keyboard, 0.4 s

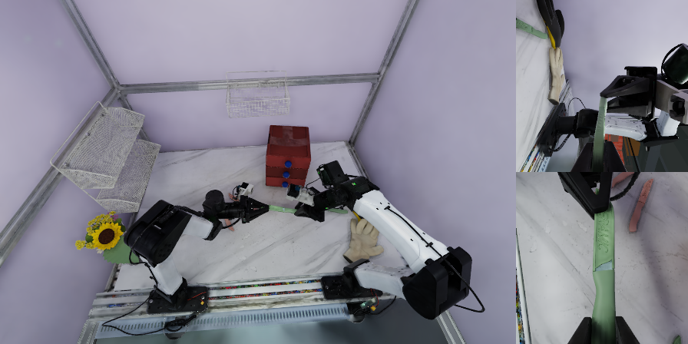R 130 656 352, -61 78 12, 21 1 98, 17. L 14 669 371, 100 0 5, 0 -100 1, 7. Camera 847, -1 78 63, 100 2 0

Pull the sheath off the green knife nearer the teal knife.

R> d13 f10 s6 k2 e2 l4 x17 L> a5 f1 w8 q2 x7
